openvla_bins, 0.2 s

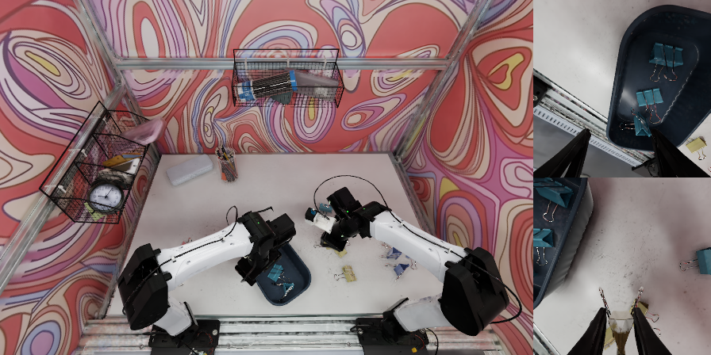R 198 205 848, -27 46 85, 51 -67 53, 30. L -22 276 759, 0 64 77, 71 -54 45, 69. Camera 884, 0 -64 -77

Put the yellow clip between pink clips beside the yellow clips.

130 136 129 128 128 128 24 128 128 128 128 128 128 187
